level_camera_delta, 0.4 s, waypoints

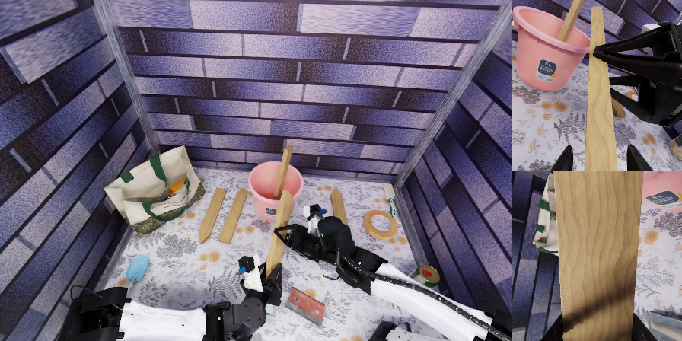R 84 658 380, -71 42 57, 55 83 8, 48. L 51 686 292, 45 13 88, 81 -47 -35, 43. Camera 885, 0 71 70, 100 -1 0

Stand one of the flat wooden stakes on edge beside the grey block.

R500500500500500500482 L500501500500500500457
